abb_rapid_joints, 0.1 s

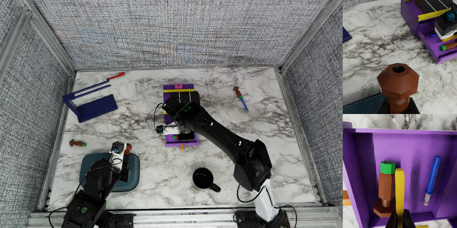R joints 42 128 114 -70 7 -51, 351 -13 79, 14 -3 -99, 99 4 14, 7. L joints -21 32 27 -29 -1 -1, 233 218 156, 77 -28 -57, -34 -94 0, 21. Camera 32 49 914, 44 -1 -90, -2 -100 0
T_ROB_R: MoveAbsJ [42.3,128.1,113.8,-70.1,6.7,-51.2], vmax, fine, tool0;
T_ROB_R: g_MoveTo 7.4;
T_ROB_L: MoveAbsJ [-20.9,32.4,27.2,-28.8,-0.7,-1.1], vmax, fine, tool0;
T_ROB_L: g_MoveTo 20.9;

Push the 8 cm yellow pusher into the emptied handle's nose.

T_ROB_R: MoveAbsJ [46.3,112.3,97.2,-56.9,6.2,-59.8], vmax, fine, tool0;
T_ROB_R: g_MoveTo 0.0;
T_ROB_L: g_MoveTo 0.0;
